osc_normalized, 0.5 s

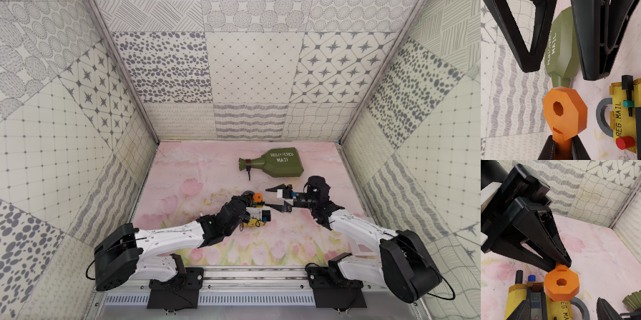R 242 -51 198, 18 97 -18, 94 -12 33, 55. L 249 19 184, 79 -49 -37, -45 -6 -89, 14. Camera -128 62 882, 63 0 -77, 0 -100 0

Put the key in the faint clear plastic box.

[-0.002, 0.000, -0.002, 0.000, 0.000, 0.000, -0.17, 0.000, 0.000, 0.000, 0.000, 0.000, 0.000, 1.00]
